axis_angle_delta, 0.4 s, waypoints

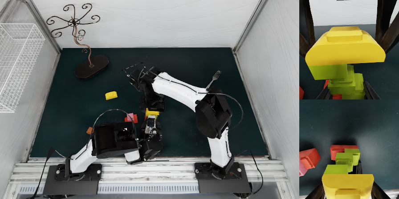R 256 -23 109, -4 -1 -100, -8 -100 2, 63. L 241 -22 41, 98 -11 -13, -12 -99 -1, 46. Camera -115 -15 861, 50 1 -87, -1 -100 -1

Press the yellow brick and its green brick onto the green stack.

right position: 0.2 0.3 0.4; rotation: 0.15 -0.94 -0.30 2.1; gripper: 2.3
left position: 0.0 0.0 0.0; gripper: 4.2
